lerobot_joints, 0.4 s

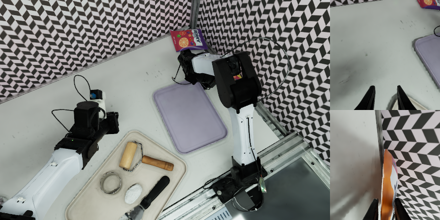R joints -7 125 82 -46 57 -2, 379 -492 38, -9 -84 -54, -4 -54 84, 23. L joints -37 104 68 -4 2 -14, 397 -6 111, 57 -49 -66, -49 -85 21, 32. Camera -3 -5 804, 42 -23 -88, -48 -87 -1
{"right_j1.pos": -7.1, "right_j2.pos": 125.0, "right_j3.pos": 82.2, "right_j4.pos": -45.6, "right_j5.pos": 56.6, "right_j6.pos": -2.2, "right_grip.pos": 25, "left_j1.pos": -37.3, "left_j2.pos": 104.2, "left_j3.pos": 68.4, "left_j4.pos": -4.3, "left_j5.pos": 2.1, "left_j6.pos": -13.6, "left_grip.pos": 34}

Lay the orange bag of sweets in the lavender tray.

{"right_j1.pos": -1.5, "right_j2.pos": 120.8, "right_j3.pos": 94.3, "right_j4.pos": -69.7, "right_j5.pos": 55.5, "right_j6.pos": 7.9, "right_grip.pos": 15, "left_j1.pos": -37.3, "left_j2.pos": 104.2, "left_j3.pos": 68.4, "left_j4.pos": -4.3, "left_j5.pos": 2.1, "left_j6.pos": -13.6, "left_grip.pos": 35}
